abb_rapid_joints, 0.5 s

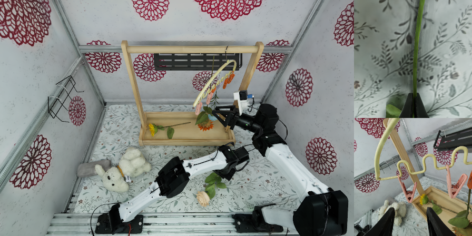R joints 9 75 58 14 -51 23, 351 -114 368, 49 87 -2, 80 -46 -40, 47. L joints -66 149 135 -68 -3 -26, 221 -180 25, 12 -10 -99, -66 -75 0, 4. Camera -122 59 891, 64 -1 -77, -1 -100 0
T_ROB_R: MoveAbsJ [9.0,74.8,58.3,13.5,-51.4,22.8], vmax, fine, tool0;
T_ROB_R: g_MoveTo 46.5;
T_ROB_L: MoveAbsJ [-66.3,148.9,134.6,-67.8,-3.5,-25.9], vmax, fine, tool0;
T_ROB_L: g_MoveTo 3.8;

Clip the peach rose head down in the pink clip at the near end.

T_ROB_R: g_MoveTo 46.7;
T_ROB_L: MoveAbsJ [-65.9,147.8,133.1,-68.0,-3.7,-26.4], vmax, fine, tool0;
T_ROB_L: g_MoveTo 0.0;
